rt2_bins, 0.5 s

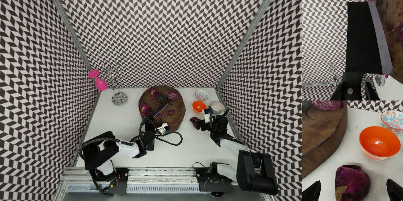R 336 -289 101, 82 24 -52, 30 -95 3, 94. L 295 65 190, 100 -4 -4, -4 5 -100, 31. Camera -112 46 882, 62 2 -78, 1 -100 -2

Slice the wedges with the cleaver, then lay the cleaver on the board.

0 141 179 154 132 122 173 0 128 128 128 128 128 128 255
